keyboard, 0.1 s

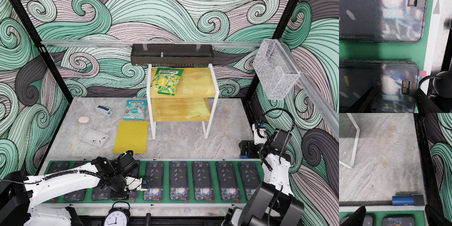R 372 745 445, -1 72 69, 100 1 0, 90. L -176 830 271, 15 99 5, 0 5 -100, 58. Camera 887, 0 76 65, 100 -1 0

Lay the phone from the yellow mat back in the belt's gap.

R> x1 L> f3 x41
